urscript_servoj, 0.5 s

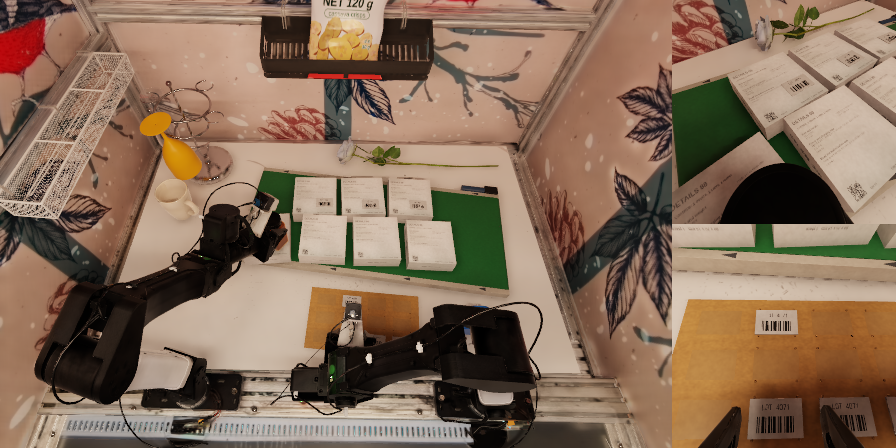R joints 90 107 55 -42 48 96, 122 -26 44, 73 -6 -68, -7 -100 2, 54. L joints -15 78 29 17 17 10, 347 159 126, 71 -49 -51, -57 -82 0, 42. Camera -128 10 886, 54 1 -84, 3 -100 1
servoj([1.5775, 1.8748, 0.9550, -0.7406, 0.8361, 1.6789]) # right
rq_move(107) # right
servoj([-0.2671, 1.3599, 0.5101, 0.3030, 0.2941, 0.1681]) # left
rq_move(140) # left

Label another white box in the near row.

servoj([1.5954, 1.9326, 0.9549, -0.7033, 0.8341, 1.7040]) # right
rq_move(109) # right
servoj([-0.2651, 1.3533, 0.5202, 0.2976, 0.2891, 0.1697]) # left
rq_move(254) # left
